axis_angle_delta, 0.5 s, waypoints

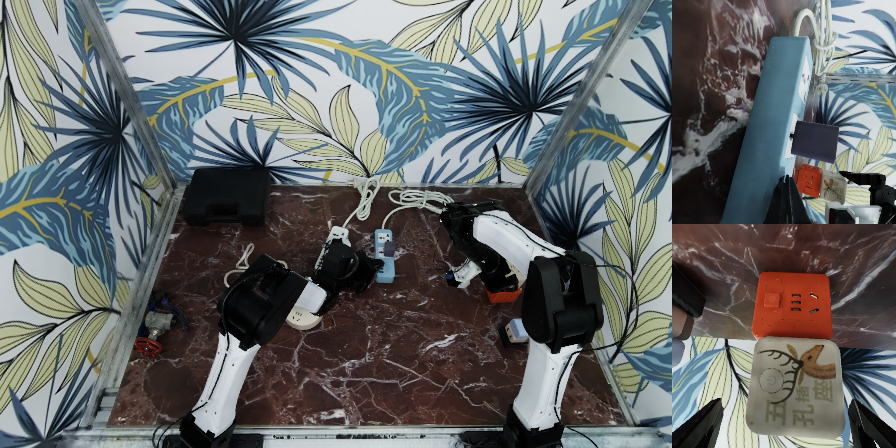R 356 -353 114, -1 -71 -70, 100 5 -6, 88. L 428 -63 38, 55 -76 -35, 21 -28 94, 0. Camera -112 78 890, 62 -3 -78, -1 -100 2

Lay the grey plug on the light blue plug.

right position: 3.2 10.4 3.1; rotation: 1.00 -0.03 -0.07 36.8; gripper: 8.9
left position: -0.4 0.2 -0.8; rotation: 0.49 0.83 -0.25 1.8
